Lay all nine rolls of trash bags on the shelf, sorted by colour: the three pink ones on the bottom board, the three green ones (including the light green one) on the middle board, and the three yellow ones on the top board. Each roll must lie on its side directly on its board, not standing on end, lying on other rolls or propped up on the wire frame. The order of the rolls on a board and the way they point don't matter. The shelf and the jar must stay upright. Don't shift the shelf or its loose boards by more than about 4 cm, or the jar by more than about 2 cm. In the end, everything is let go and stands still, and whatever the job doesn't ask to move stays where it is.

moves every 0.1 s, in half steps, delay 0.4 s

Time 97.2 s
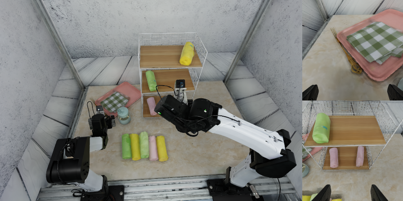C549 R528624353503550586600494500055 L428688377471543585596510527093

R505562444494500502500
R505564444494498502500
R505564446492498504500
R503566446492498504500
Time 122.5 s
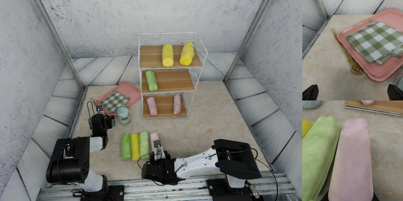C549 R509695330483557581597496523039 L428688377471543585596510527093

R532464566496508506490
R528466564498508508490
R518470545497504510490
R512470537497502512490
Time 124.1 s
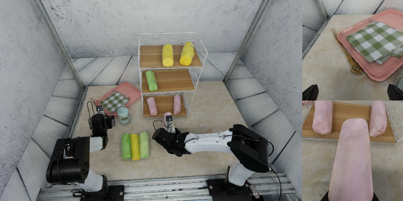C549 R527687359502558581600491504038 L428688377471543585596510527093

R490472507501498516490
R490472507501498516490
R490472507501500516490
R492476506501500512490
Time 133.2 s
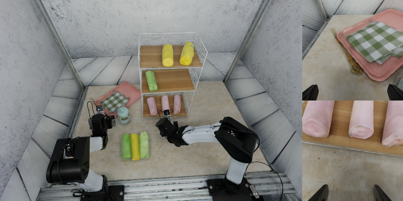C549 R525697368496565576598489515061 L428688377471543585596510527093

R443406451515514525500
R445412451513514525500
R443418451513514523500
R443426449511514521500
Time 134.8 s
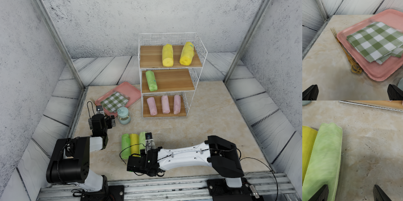C549 R501689328501571571599488510061 L428688377471543585596510527093

R456466498509504523500
R454468495509502523500
R454470495507502522500
R458470496507502520500
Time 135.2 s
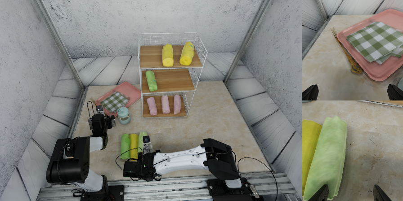C549 R499690326501571571599489509061 L428688377471543585596510527093

R460470496507502520500
R464470496507500520500
R468468496505500518500
R470468496505500518500
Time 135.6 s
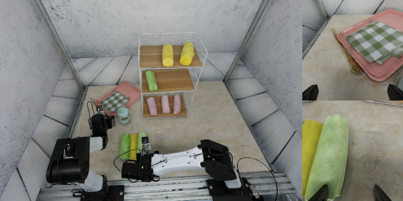C549 R497691325501570571599490508061 L428688377471543585596510527093

R470468496505500518500
R470470496505500518500
R470470498505500518500
R476472501505500516500
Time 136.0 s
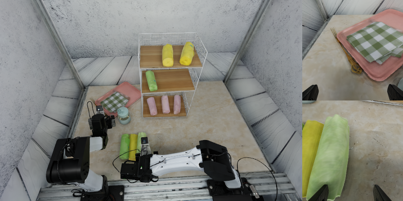C549 R497691325501570572599490508061 L428688377471543585596510527093

R482476505503502512500
R492480508504502508500
R496482508504502504500
R502488506
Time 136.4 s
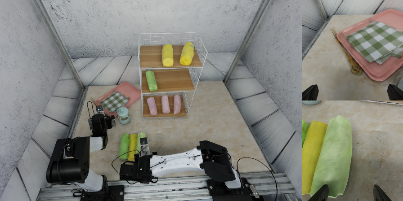C549 R495690324498570572599494509061 L428688377471543585596510527093

R504490506
R504492504
R504492504
R504494502
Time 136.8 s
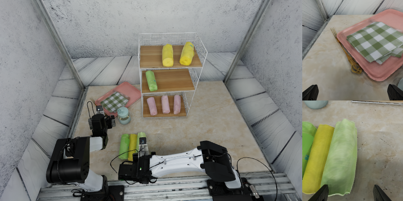C549 R493688324496569572600497508061 L428688377471543585596510527093

R502494502
R502494500
R502494500
hold
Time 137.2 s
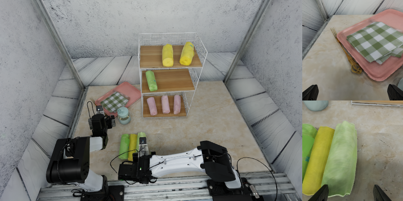C549 R493688324496568573600497508061 L428688377471543585596510527093

hold
hold
hold
hold
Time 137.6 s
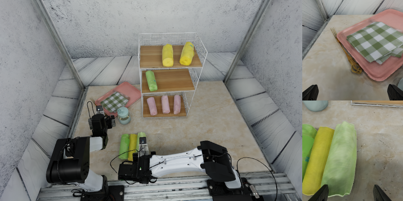C549 R493687324496568573600497508061 L428688377471543585596510527093

hold
hold
R480502501500502502508
R462504502500506502508
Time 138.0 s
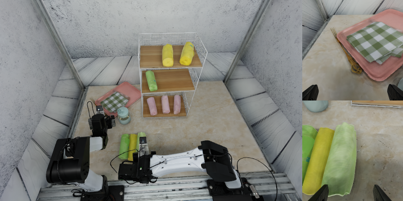C549 R493687324496568573600497508061 L428688377471543585596510527093

R461526516500506500505
R476566529500504492500
R502600532499502486500
R506606534499502488500
R505594520503492490500
R502580508506482492500
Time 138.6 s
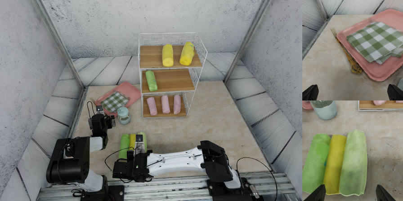C549 R486684325493568573600503506070 L428688377471543585596510527093

R502568502514478495500
R498550504520478499500
R488526503526480505500
R480504503531482512500
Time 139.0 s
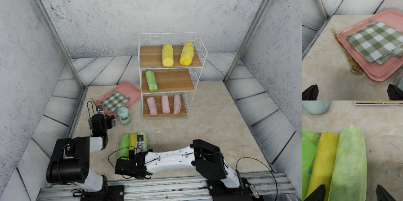C549 R489695329496567574600499507070 L428688377471543585596510527093

R476492499535486514500
R478488499537490514500
R482492501537494512500
R488500503537498510500
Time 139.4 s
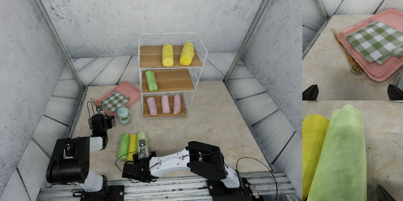C549 R492703330493562578599494514070 L428688377471543585596510527093

R492508502536500508500
R494518500536500506500
R498528498528498502500
R502532498522498499500
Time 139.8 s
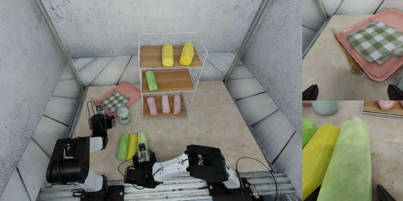C549 R490700330485547587598497518070 L428688377471543585596510527093

R500528498514498499460
R498526496508498498460
R500528494504498496460
R502532494502498494460
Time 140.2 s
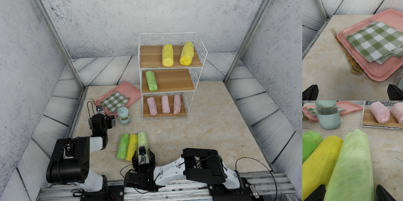C549 R489699331483531594598499518070 L428688377471543585596510527093

R504532494502498494460
R504530494500498494460
R504506494498498492490
R504480496494496492490
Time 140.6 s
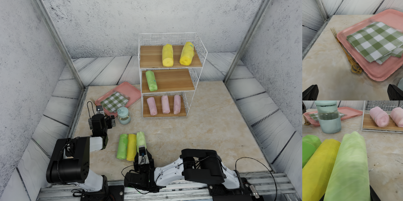C549 R488698331483528595598500518041 L428688377471543585596510527093

R512440503496498492490
R518398509496498494490
R527376522498500498490
R532364534502504504490
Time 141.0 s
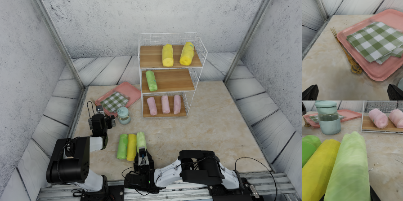C549 R488699331484525595599500517041 L428688377471543585596510527093

R540380540504504504490
R545400547504506500490
R547408547504506500490
R543404546504506504490
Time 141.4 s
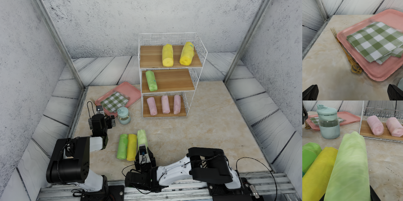C549 R491686331483526595598496518041 L428688377471543585596510527093

R543398546506506508490
R545398547505506510490
R545400547505506510490
R546402545505506510490
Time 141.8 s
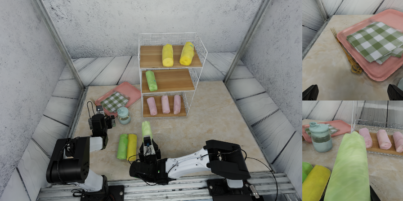C549 R498676338487524596598492515041 L428688377471543585596510527093

R546402545505504512490
R546404545507504512490
R548404545507504512490
R548402545507504512490
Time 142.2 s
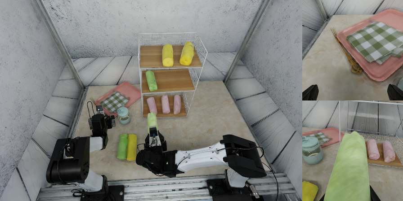C549 R505666343491522597599491512041 L428688377471543585596510527093

R548402545507502512490
R550402543509502513490
R550404541509500513490
R548404541509500513490
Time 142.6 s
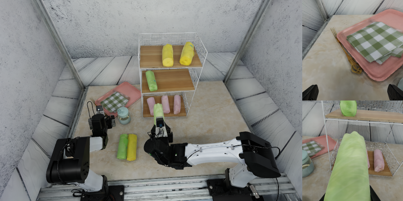C549 R513654351495518598599491507041 L428688377471543585596510527093

R542412536509498513490
R536418530509498515490
R521436517507496514490
R512450509505494514490
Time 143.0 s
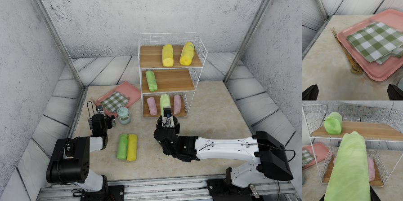C549 R521644357498515599600491503041 L428688377471543585596510527093

R504458504505494514490
R504460504505496514490
R506460504505496516490
R506460504505496516490
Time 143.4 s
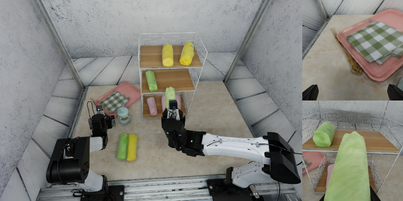C549 R525639361499513599600490502041 L428688377471543585596510527093

R506464502505498516490
R504472502503498512490
R500486502502498506490
R498494502
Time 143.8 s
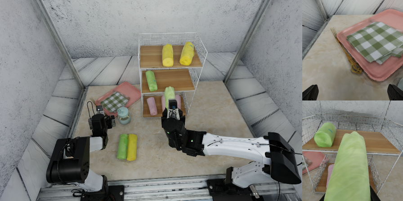C549 R525637361498513599600492503040 L428688377471543585596510527093

R498496500
R498496500
R498496500
R500496500
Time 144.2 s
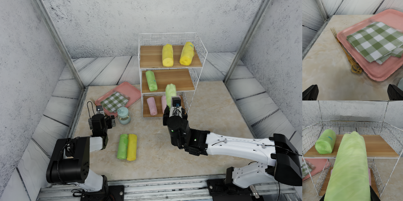C549 R526634361497511599600496504040 L428688377471543585596510527093

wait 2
R500492494506498500490
R501488490510494499490
R499490510512492499490
R502498534512490497490
R497506560508492494490
R494516574504494494490
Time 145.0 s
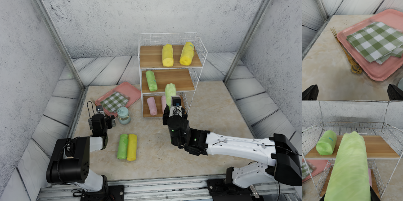C549 R526632361496509600600498504040 L428688377471543585596510527093

R484526579500494492490
R476524579500492492490
R476516579500492496490
R478512579500492498490
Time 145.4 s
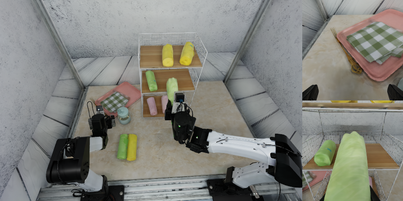C549 R528629367495503600600499505040 L428688377471543585596510527093

R480514579500492498490
R480518573500492498490
R481520551498492496490
R482520543498492496490
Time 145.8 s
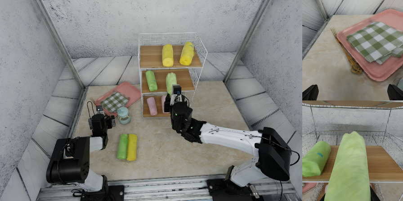C549 R528632380496504600600497504040 L428688377471543585596510527093

R482516539498492498490
R486518541498494498490
R488522529
R487526525498496496490
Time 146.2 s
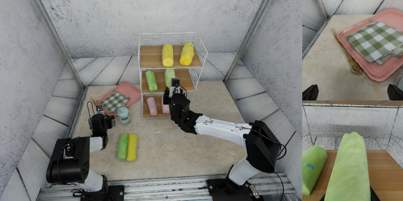C549 R527632391494504600600497506040 L428688377471543585596510527093

R487526521
R487526525
R491524526
R491518520
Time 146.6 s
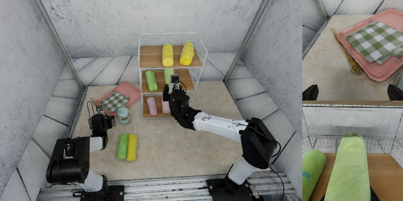C549 R527632396493503600600498507040 L428688377471543585596510527093

R491520518
R491526520
R491528520
R491526516498498496524
